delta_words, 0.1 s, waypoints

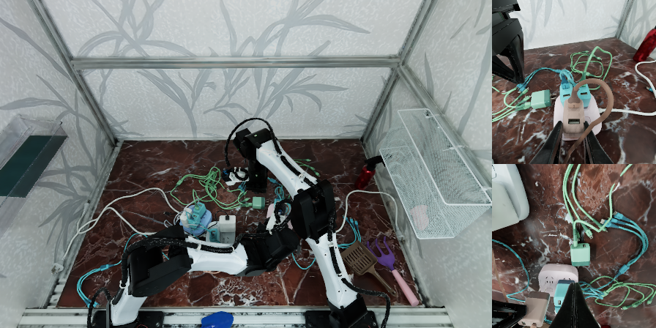R 31 776 520, 1 100 -1, 11 1 99, 1. L 97 787 417, 25 39 88, 96 3 -29, 25. Camera 889, -1 77 64, 100 1 0

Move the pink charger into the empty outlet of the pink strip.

R right 0 cw 1 open 2 L left 1 down 6 away 9 tipaway 0 close 25
